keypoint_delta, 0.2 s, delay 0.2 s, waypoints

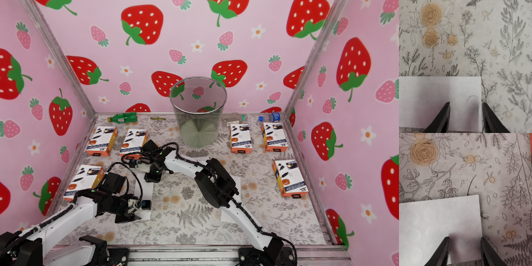R -237 868 447, -50 87 4, 8 -1 100, 41. L -248 847 275, 44 89 10, 3 9 -100, 42. Camera 885, 0 77 63, 100 0 0

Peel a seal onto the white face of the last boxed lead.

R501504500503501493504503501 L502510497499499491498502500
